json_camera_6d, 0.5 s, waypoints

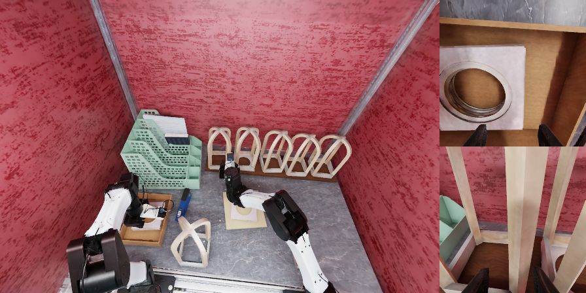R 40 83 985, -10 -61 79, 99 -5 9, 39. L -329 311 779, -3 69 72, 0 72 -69, 45. Camera 872, 3 -69 -72
{"right": {"position": [0.040, 0.083, 0.985], "rotation": [0.013, -0.792, -0.611, 0.994, -0.053, 0.091], "gripper": 0.039}, "left": {"position": [-0.329, 0.311, 0.779], "rotation": [1.000, 0.015, 0.023, 0.004, 0.722, -0.691], "gripper": 0.045}}

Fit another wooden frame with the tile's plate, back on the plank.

{"right": {"position": [0.044, 0.071, 1.006], "rotation": [0.032, -0.799, -0.601, 0.999, 0.032, 0.011], "gripper": 0.039}, "left": {"position": [-0.329, 0.312, 0.779], "rotation": [1.000, 0.016, 0.022, 0.004, 0.721, -0.693], "gripper": 0.045}}
